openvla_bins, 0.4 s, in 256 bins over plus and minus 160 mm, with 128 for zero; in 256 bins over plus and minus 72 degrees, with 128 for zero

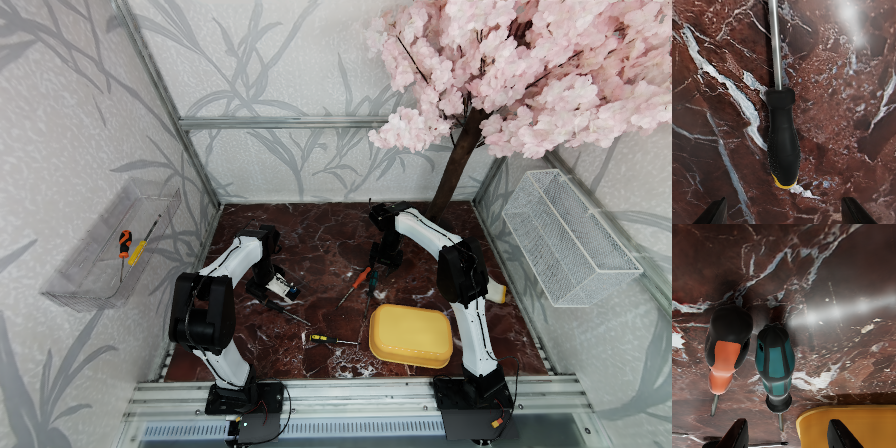R 148 160 926, -16 80 58, 95 29 -14, 45. L -212 220 868, -3 73 68, -46 60 -66, 62. Camera 886, 0 -64 -77

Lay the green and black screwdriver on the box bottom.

121 135 141 129 128 128 119 129 129 127 128 129 128 164
